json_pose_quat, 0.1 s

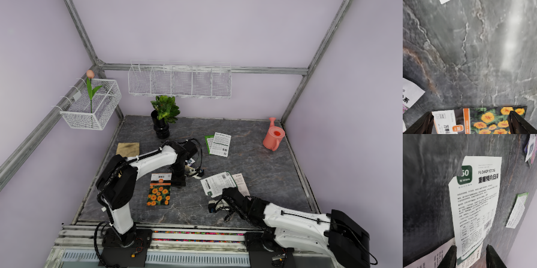R 191 -126 56, 66 26 -71, 65 28 71, 31. L 248 100 68, -2 2 -100, -100 0 2, 75. Camera -127 2 867, 65 0 -76, 2 -100 2
{"right": {"position": [0.191, -0.126, 0.056], "rotation": [0.218, 0.512, 0.769, 0.315], "gripper": 0.031}, "left": {"position": [0.248, 0.100, 0.068], "rotation": [0.001, 0.705, -0.709, -0.012], "gripper": 0.075}}

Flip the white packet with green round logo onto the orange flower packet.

{"left": {"position": [0.250, 0.097, 0.069], "rotation": [0.003, 0.706, -0.708, -0.007], "gripper": 0.076}}
